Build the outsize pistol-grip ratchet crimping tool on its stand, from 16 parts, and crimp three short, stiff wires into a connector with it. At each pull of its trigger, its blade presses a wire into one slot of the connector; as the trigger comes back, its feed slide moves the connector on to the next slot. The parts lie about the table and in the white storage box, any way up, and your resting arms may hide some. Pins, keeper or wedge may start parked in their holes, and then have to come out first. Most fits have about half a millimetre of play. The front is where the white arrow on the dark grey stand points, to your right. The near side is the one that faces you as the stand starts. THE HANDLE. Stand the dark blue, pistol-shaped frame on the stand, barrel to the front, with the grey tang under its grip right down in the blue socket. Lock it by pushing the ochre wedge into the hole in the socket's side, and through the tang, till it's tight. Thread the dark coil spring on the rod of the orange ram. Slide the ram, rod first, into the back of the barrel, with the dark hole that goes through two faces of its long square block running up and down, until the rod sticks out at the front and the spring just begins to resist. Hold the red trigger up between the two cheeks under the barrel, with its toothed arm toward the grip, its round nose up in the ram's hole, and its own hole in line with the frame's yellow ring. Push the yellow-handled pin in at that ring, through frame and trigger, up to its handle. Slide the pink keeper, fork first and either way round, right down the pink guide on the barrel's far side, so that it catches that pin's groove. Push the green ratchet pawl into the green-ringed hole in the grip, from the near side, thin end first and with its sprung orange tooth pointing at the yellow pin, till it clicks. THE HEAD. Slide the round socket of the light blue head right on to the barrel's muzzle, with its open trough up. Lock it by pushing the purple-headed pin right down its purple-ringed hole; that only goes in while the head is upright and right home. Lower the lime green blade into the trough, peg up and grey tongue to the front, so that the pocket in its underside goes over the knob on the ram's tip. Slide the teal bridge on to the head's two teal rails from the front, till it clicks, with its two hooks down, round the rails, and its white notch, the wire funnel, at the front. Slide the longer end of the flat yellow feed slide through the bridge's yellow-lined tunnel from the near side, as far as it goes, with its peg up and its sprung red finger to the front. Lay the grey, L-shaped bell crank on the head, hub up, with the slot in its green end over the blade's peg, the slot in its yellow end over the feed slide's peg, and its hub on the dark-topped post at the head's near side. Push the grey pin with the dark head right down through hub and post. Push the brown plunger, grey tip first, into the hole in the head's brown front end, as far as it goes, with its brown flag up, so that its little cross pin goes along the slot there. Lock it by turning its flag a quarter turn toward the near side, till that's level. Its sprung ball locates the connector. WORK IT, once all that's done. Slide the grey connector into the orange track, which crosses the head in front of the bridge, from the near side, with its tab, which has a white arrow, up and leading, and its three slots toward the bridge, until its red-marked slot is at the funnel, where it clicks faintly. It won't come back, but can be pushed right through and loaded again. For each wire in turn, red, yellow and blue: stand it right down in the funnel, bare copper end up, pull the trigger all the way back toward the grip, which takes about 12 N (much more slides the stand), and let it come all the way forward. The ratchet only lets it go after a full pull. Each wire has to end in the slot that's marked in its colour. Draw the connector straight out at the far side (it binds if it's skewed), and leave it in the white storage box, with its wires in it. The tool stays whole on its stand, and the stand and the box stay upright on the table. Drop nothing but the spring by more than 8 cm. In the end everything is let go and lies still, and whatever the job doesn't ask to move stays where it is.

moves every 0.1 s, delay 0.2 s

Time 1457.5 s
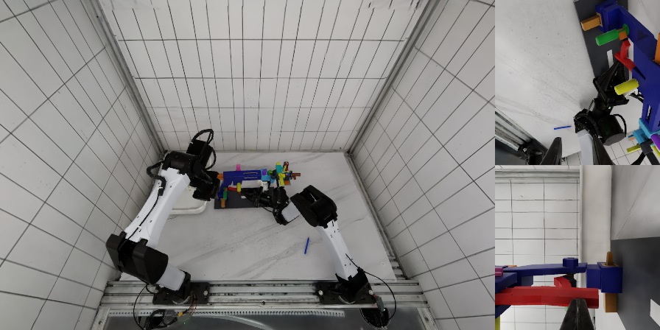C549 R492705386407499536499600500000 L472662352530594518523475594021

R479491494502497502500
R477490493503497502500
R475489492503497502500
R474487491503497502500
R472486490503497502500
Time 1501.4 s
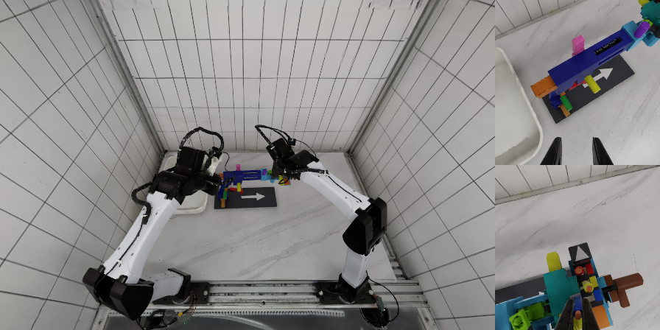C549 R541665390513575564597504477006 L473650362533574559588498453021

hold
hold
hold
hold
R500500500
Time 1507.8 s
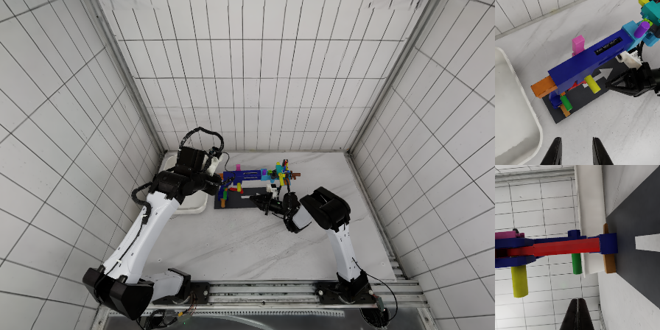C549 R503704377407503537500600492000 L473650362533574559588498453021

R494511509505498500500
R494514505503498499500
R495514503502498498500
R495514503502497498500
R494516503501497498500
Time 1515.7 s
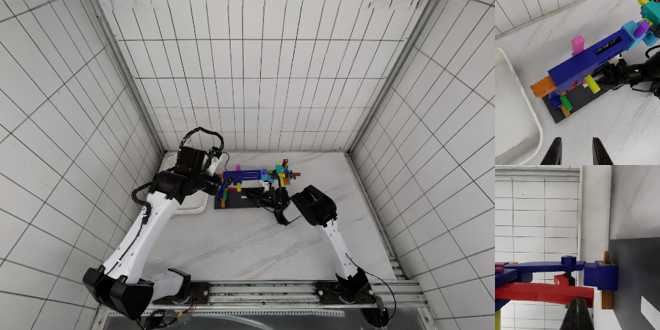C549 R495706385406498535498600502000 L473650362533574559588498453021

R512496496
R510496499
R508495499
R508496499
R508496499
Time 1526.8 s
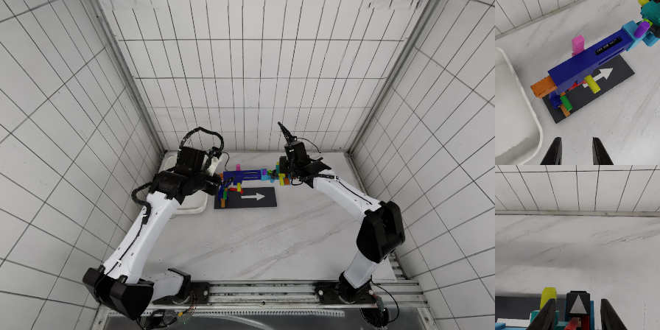C549 R543668401492563577600504506036 L473650362533574559588498453021

R499499504
R499499503
R499499503
R499500503
R500500503
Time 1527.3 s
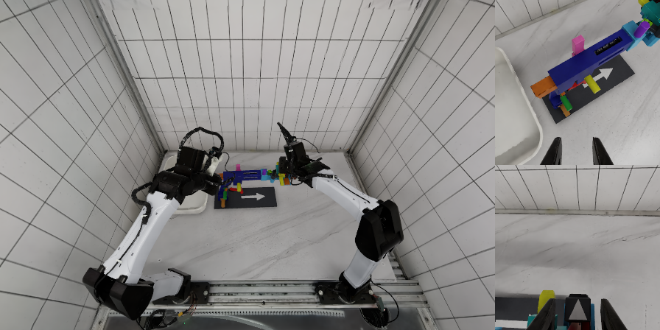C549 R543668401492563577600505507036 L473650362533574559588498453021

R500501502
R500502501
R500502500
R500502499
R500502499
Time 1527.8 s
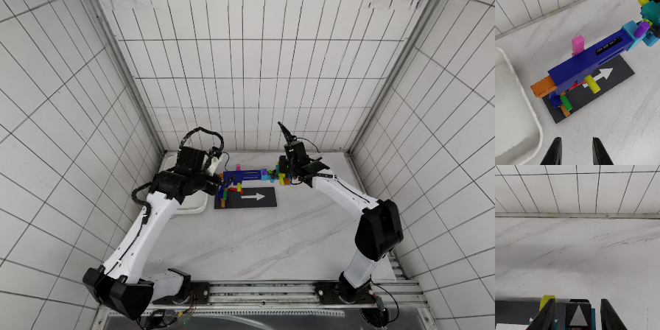C549 R543668402491562578600506506036 L473650362533574559588498453021

R500502499
R500502499
R500502499499500499463
R500502499499500499463
R500502499499500499482
R500502499499500499482
R500502499499500499482
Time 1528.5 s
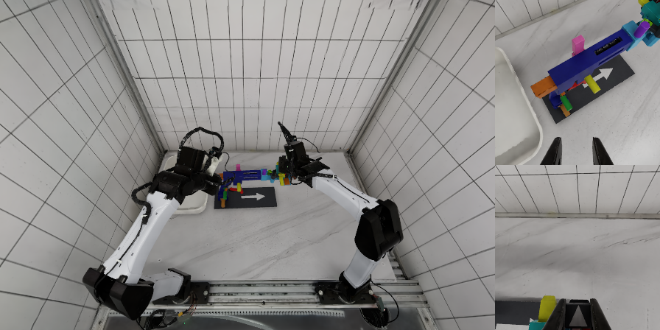C549 R543668402492562578600505507019 L473650362533574559588498453021

R500502499
hold
R501502499
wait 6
R501501502
R500501505
R500501505
R500500508
R499499510
R499499512501501501490
R499498511
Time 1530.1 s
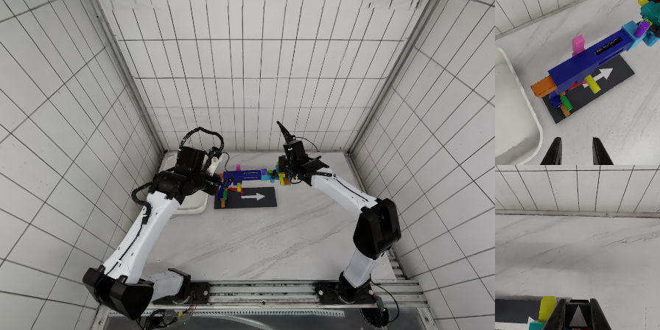C549 R543668403493564577600504507019 L473650362533574559588498453021

R500498510502501502490
R500498510503501503490
R500498510503501503490
R500497510504501503490
R500497510504501503490
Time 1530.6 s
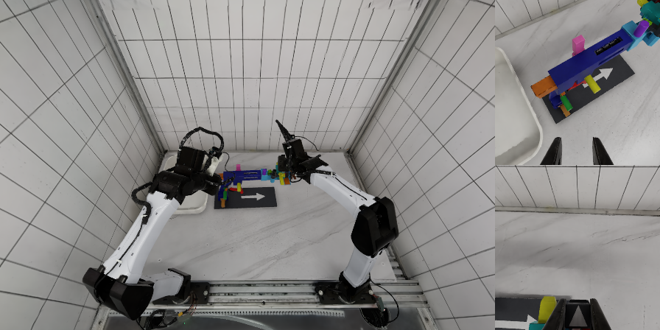C549 R543669403493565576600503507019 L473650362533574559588498453021

R500497510504501503490
R499497509504501502490
R499497502
R499498497
R499499496
R499499496
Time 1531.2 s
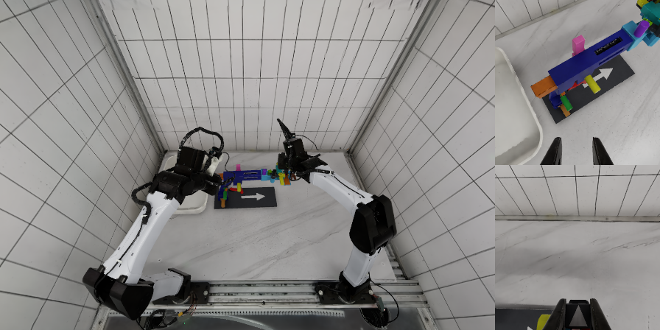C549 R543668407492562578600505506019 L473650362533574559588498453021

R499499496
R500499496
R501499497
R502499497
R502499497
R502499497
R501500500498500500490
R501501503497500499490
R500501504497500499490
R498501506497500500490
R497500510
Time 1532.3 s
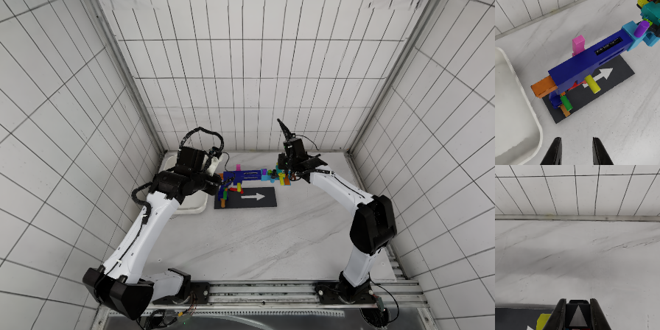C549 R543668406493563577600505506019 L473650362533574559588498453021

R497499512
R497499512
R497499510
R497499508
R497499507
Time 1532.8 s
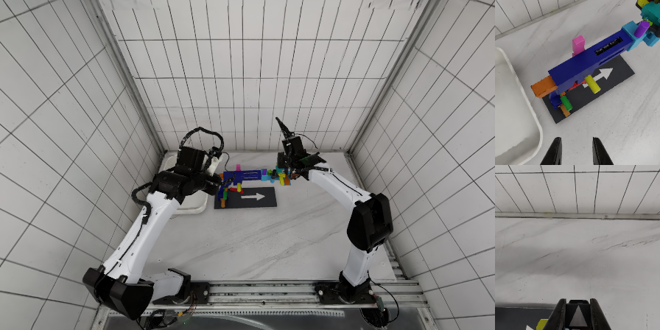C549 R543669408493565576600504505019 L473650362533574559588498453021

R497499507
R497499506
R497499504
R497499502
R498499501
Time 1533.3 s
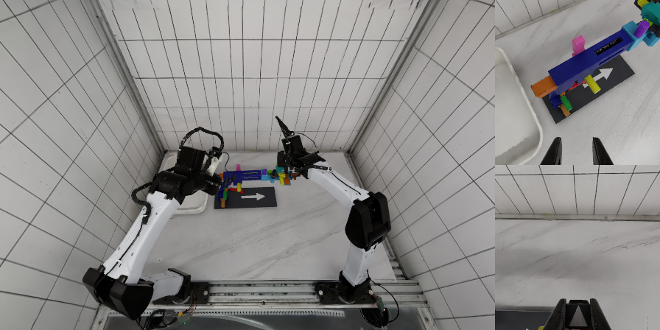C549 R543669409494565576600504505019 L473650362533574559588498453021

R498499500
R498499500
R498498500
R499498500
hold
R499498500
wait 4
R499499504
R499500507
R499500507
R499500508
R499500508
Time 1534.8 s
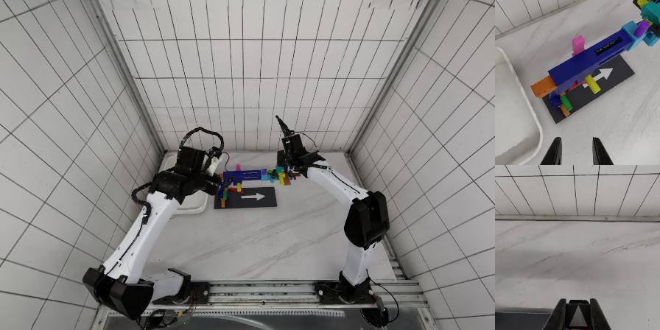C549 R543669411493564576600505505019 L473650362533574559588498453021

R499500509
R499500506
R499500503
hold
hold
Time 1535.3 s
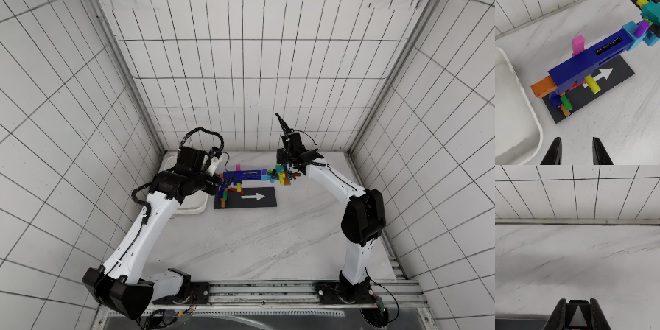C549 R543669413493564576600505505019 L473650362533574559588498453021

hold
R499500505
R499501509499499499490
R499501510
R499501509
R499500507
R500500507
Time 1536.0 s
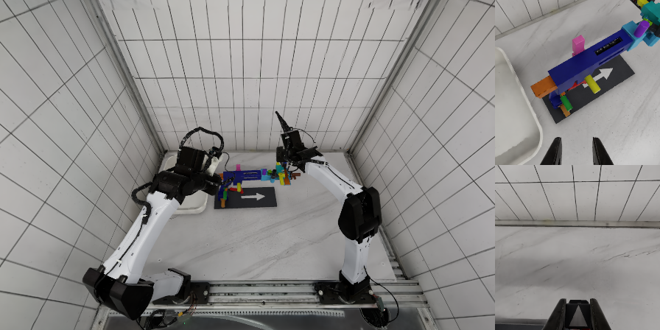C549 R542669417492565576600505506019 L473650362533574559588498453021

R502500507
R504500505
R506501502
R507501500
R507501499
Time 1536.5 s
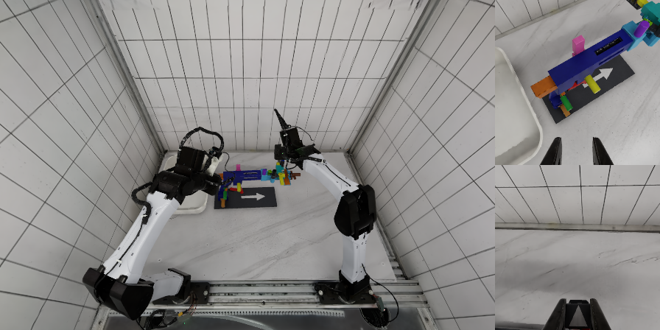C549 R540669419490565576600507507019 L473650362533574559588498453021

R507501499
R507501499
R506500500
R505500500
R504499500
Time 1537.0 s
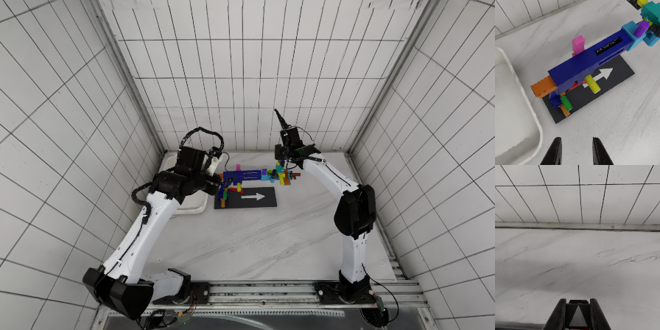C549 R541669419491565575600506507019 L473650362533574559588498453021

R503499500
R502499500
hold
hold
hold
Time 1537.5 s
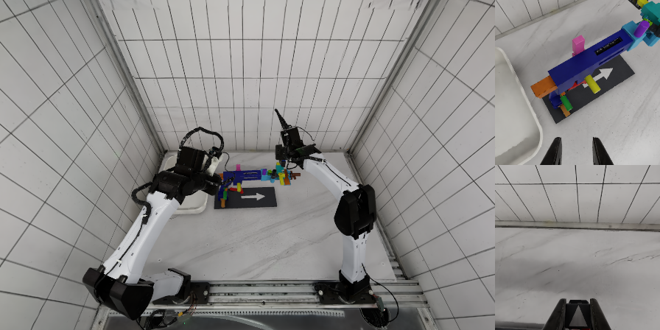C549 R542669419492565575600505506019 L473650362533574559588498453021

hold
hold
R490481502503500505490
R480463504506500509490
R468445498509500516490
R460440491511500521490
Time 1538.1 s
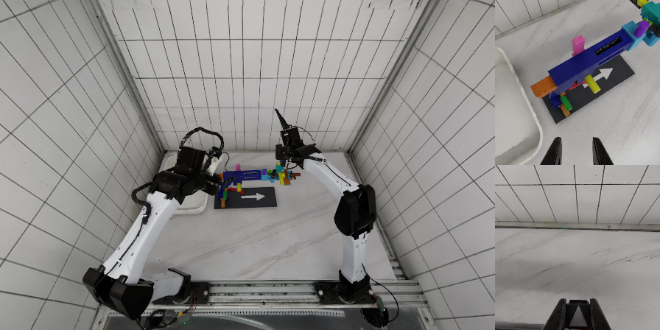C549 R541665420492564577600506505019 L473650362533574559588498453021

R454448478508499522490
R453443471508499523490
R459439467509502523490
R467439464508505521490
R474447465507507519490
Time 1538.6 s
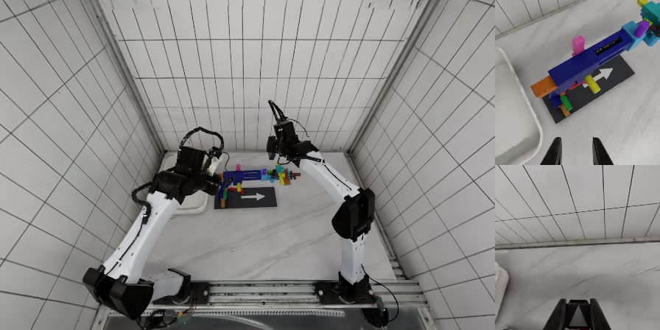C549 R524649413479553582596528507019 L473650362533574559588498453021

R480469464503511513490
R485490462499513508490
R488503461497515504490
R493515461496515500490
R497522462496515497490
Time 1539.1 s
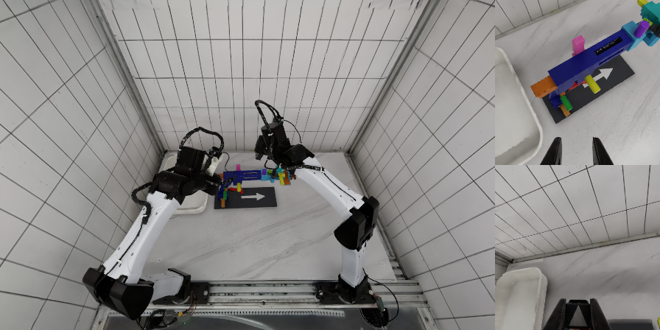C549 R514642401481549585593537499019 L473650362533574559588498453021

R501526463496515495490
R505515474498513497490
R503513474499510497490
R501517473499509496490
R498526467498508494490
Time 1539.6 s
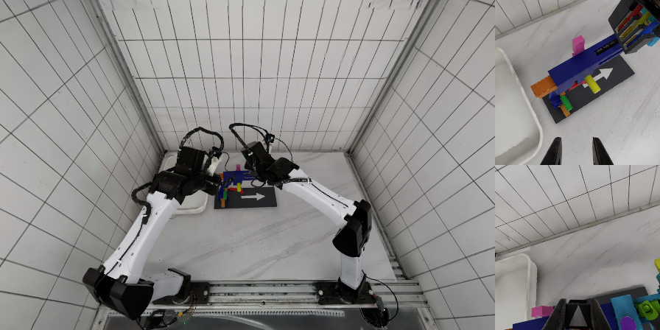C549 R510652389496554584594531485019 L473650362533574559588498453021

R496521470498506495490
R494524475496503497490
R493529481494502498490
R490540480491500498490
R490537483492499497490
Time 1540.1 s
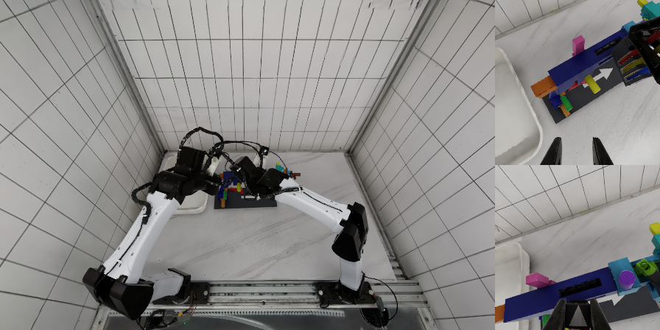C549 R507659380500557582594527481019 L473650362533574559588498453021

R485544480490497497490
R481547479488495498490
R479551476487494499490
R482544479488495499490
R482544477488494499490
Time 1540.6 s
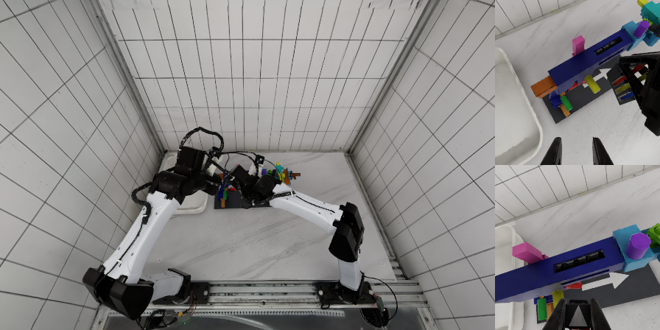C549 R501671374497565576595524483019 L473650362533574559588498453021

R481544476488494500490
R479548473487493499490
R482541477489494499490
R479541476488492500490
R476540474488491501490
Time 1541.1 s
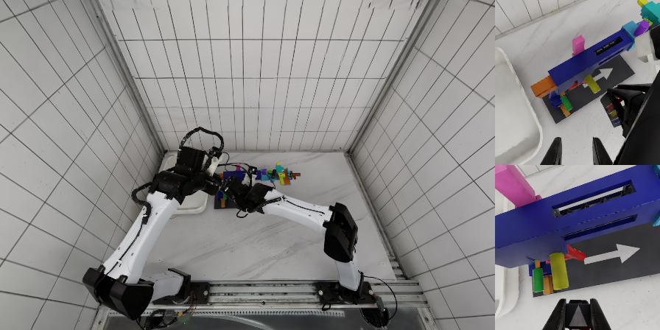C549 R496682367493573568597522487019 L473650362533574559588498453021

R472542471486489502490
R478535476489491501490
R474532477490487500490
R468528478492483500490
R469524480494483500490
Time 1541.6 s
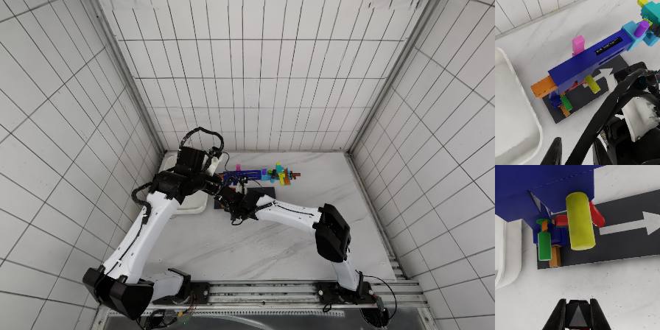C549 R488692361484579559597524494019 L473650362533574559588498453021

R462521481496479500490
R456514483499476500490
R449509486503473500490
R446507487506471500490
R446506486507470499490
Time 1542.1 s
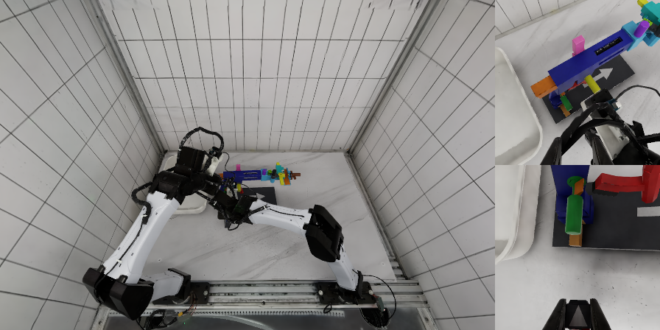C549 R474698357470581551595523519019 L472650362533574559588499453021

R445503485509470500490 L503500499
R443499484510471501490 L505500498
R444497483511471502490 L505500497
R447498484512472502490 L502501498
R451503484512472501490
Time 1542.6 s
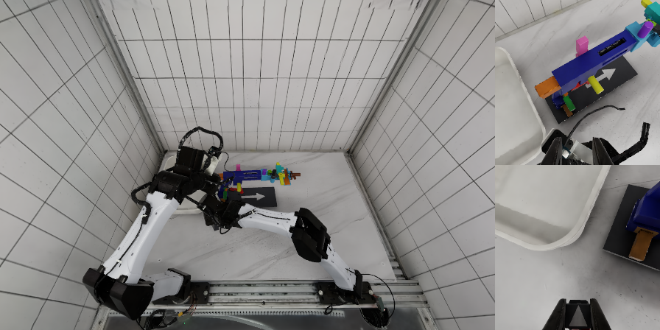C549 R456699353455575548584518551019 L472649362533573559588498453021

R453505482513473500490
R453505480514473501490
R453502479514474502490
R454501478514475503490
R465499483510481503490
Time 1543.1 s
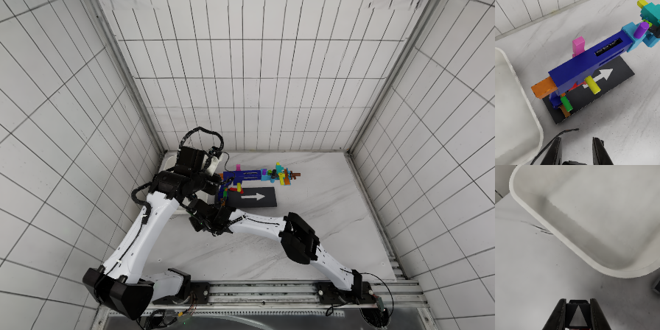C549 R441700349441568544565507575019 L473649362533573559588498453021

R471506486507485503490
R475512489505489502490
R476516491504491502490
R479518489502492502490
R484513488501493502490
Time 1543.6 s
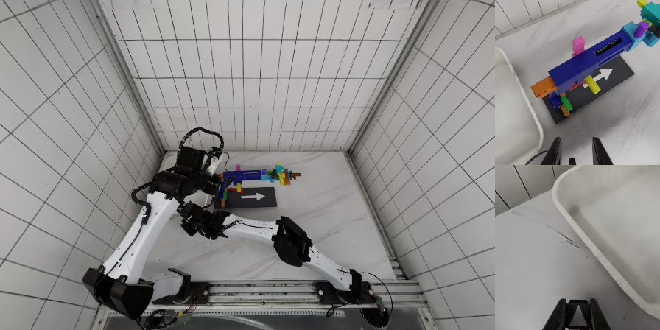C549 R433702348435563542555501583019 L473650362533574559588498453021

R486509490500494502490
R486505492500495503490
R486507493500496503490
R488511494499497502490
R490514494499497502490
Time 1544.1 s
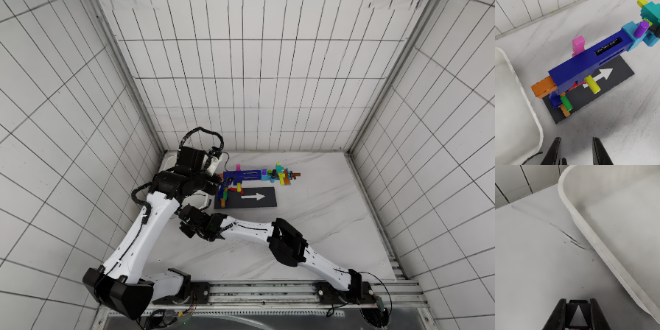C549 R431706348434563541553499585019 L473650362533574559588498453021

R490513494499497502490
R491509494499497502490
R492507494499497502490
R492505494499497502490
R492504493499497502490
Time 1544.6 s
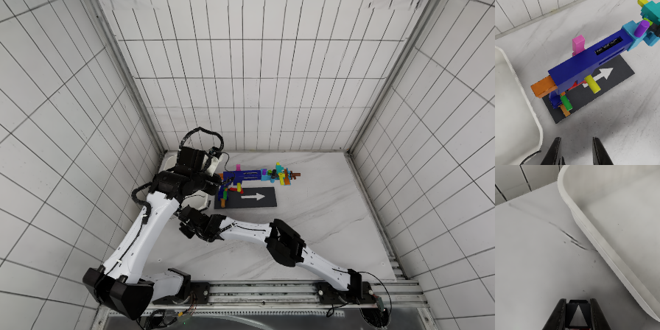C549 R430709348434563541553499585019 L473650362533574559588498453021

R492503494499497502490
R492504493499497502490
R494504494499497502517
R495503494499498501517
R497501495499499500515
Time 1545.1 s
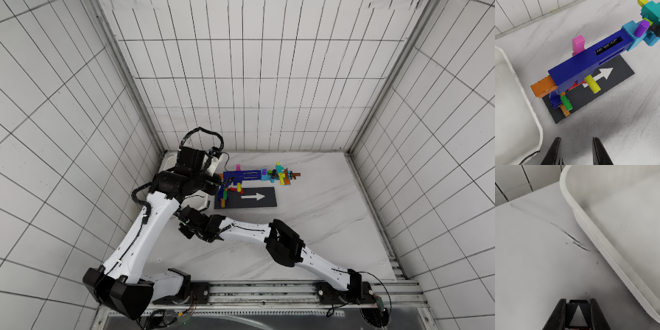C549 R429710348433562540552500586020 L473650362533574559588498453021

R500504496
R502507497
R504510498
R504509500
R504507500
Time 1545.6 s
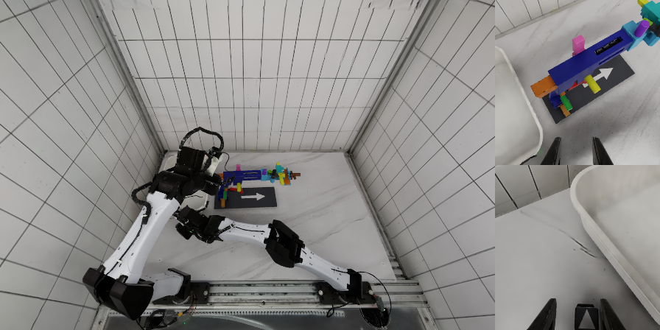C549 R427708347431561539550501586035 L473650362533574559588498453021

R503505500
R502502500
hold
hold
R500498501
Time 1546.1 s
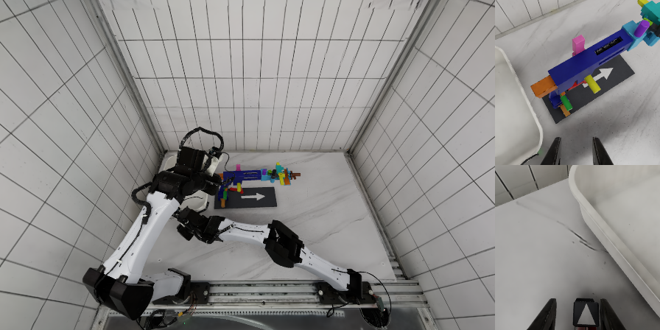C549 R428710346433563539550501586035 L473650362533574559588498453021

hold
R500498501
R500498501
R500498501
R500498501
R500498501
R502495502
R504492503
R509478500
R513465496501500501500
R514458495
R519444495502501505500
R525440494502503506500
R528447494501503506500
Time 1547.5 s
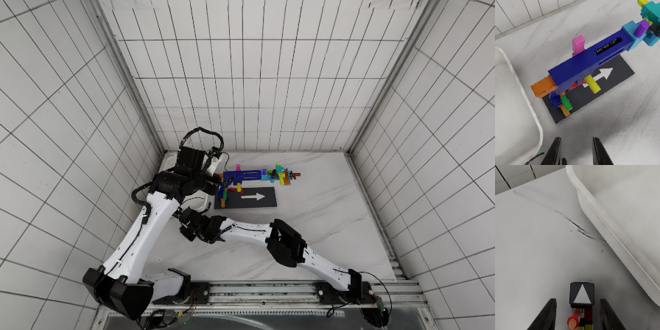C549 R434706344435566538551500586035 L473650362533574559588498453021

R531456495501505506500
R535466495501506505500
R539475495501506504500
R540475496501506504500
R540472497501507504500
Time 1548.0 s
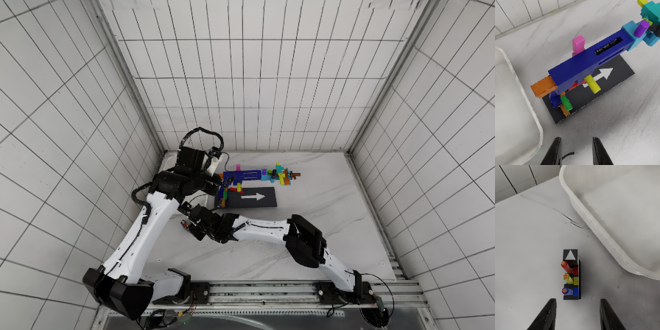C549 R449699341437567540555501584035 L473650362533574559588498453021

R542470498501507504500
R532472500501506505500
R534474500501506504500
R537477499501507504500
R545480499501507502500
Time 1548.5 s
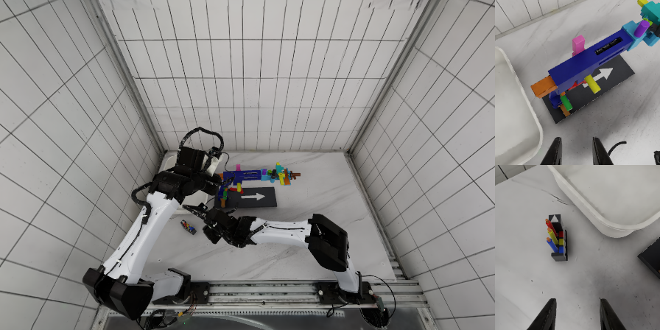C549 R463694338440568542559502581035 L473650362533574559588498453021

R535479501501506503500
R535478503501507503500 L490505494498501502500
R540482502500507502500 L480511489495503505500
R549487500500508500500 L471516483493504507500
R541487501500507500500 L477514485493505506500
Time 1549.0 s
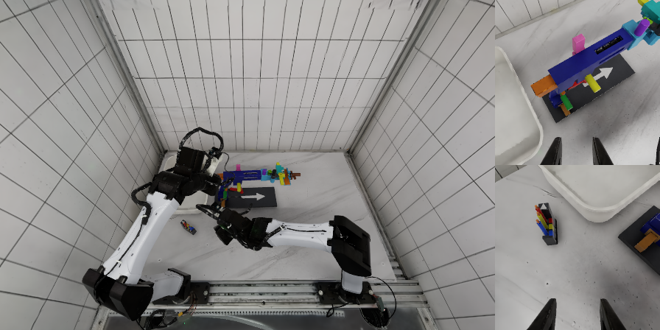C549 R477690336442568545564503577035 L469651360531576558588499453021

R540486501500507500500 L480519485493506505512
R544489501499507499500 L481523486493506504512
R553492500499507497500 L477528485493504504507
R544492501499506498500 L484521488494504503500
R543491500499507498500 L486521490495504503520
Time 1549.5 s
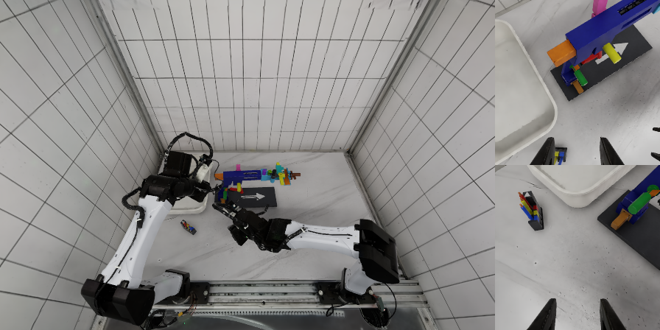C549 R490687335445569547568504573035 L459658356526582551588502452033

R545494500499507497500 L485523491496504502519
R553496499498508495500 L481530490495503503510
R545496500499506496500 L486521494497504502500
R545495500499507497500 L488520497499504501520
R548497499498507496500 L487522499499504501519
